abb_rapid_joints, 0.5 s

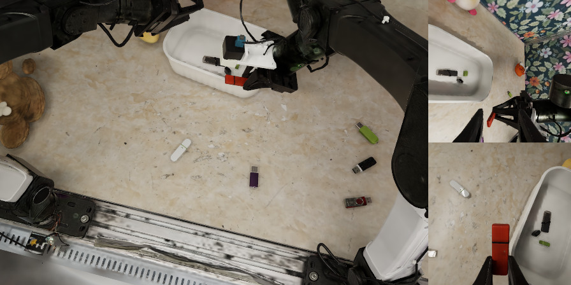R joints 30 107 84 -50 -33 -74, 311 -29 127, -8 58 -81, 95 28 11, 16. L joints -20 78 57 -11 26 -52, 358 96 233, 55 -66 -50, -1 -61 80, 39. Camera -90 -55 733, 39 9 -92, 24 -97 0
T_ROB_R: MoveAbsJ [29.5,106.7,84.0,-50.2,-32.7,-73.8], vmax, fine, tool0;
T_ROB_R: g_MoveTo 16.0;
T_ROB_L: MoveAbsJ [-20.3,77.9,57.3,-11.3,26.0,-52.1], vmax, fine, tool0;
T_ROB_L: g_MoveTo 39.3;

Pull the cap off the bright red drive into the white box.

T_ROB_R: MoveAbsJ [23.8,109.2,90.5,-50.8,-43.3,-92.3], vmax, fine, tool0;
T_ROB_R: g_MoveTo 0.0;
T_ROB_L: MoveAbsJ [-38.5,79.4,45.8,5.4,12.6,-60.9], vmax, fine, tool0;
T_ROB_L: g_MoveTo 39.9;
